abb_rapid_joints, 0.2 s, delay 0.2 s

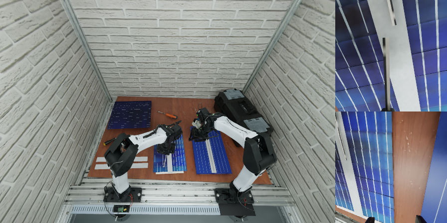R joints 25 99 75 -57 -23 24, 288 -99 106, -4 41 -91, 4 -91 -41, 40. L joints -46 104 73 -60 1 -37, 217 69 62, -2 -1 -100, -17 -99 1, 3. Camera -122 63 878, 64 0 -77, 1 -100 0
T_ROB_R: MoveAbsJ [25.5,99.4,75.0,-56.9,-22.8,23.6], vmax, fine, tool0;
T_ROB_R: g_MoveTo 39.5;
T_ROB_L: MoveAbsJ [-46.2,103.6,72.6,-59.7,0.8,-36.9], vmax, fine, tool0;
T_ROB_L: g_MoveTo 2.6;

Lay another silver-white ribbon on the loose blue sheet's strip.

T_ROB_R: g_MoveTo 40.4;
T_ROB_L: MoveAbsJ [-50.3,109.0,71.0,-53.1,0.0,-53.7], vmax, fine, tool0;
T_ROB_L: g_MoveTo 0.0;
